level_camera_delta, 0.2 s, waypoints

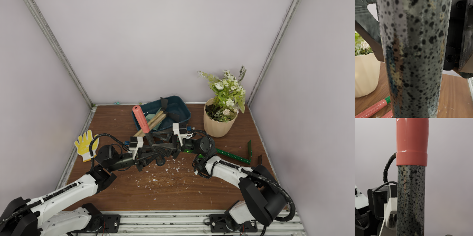R -90 534 345, -95 -32 -1, -3 4 100, 50. L -91 613 341, 96 -4 27, 27 -9 -96, 21. Camera 883, -1 76 65, 100 1 0

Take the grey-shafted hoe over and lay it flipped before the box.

R537509496499502486501 L492509496503501513479
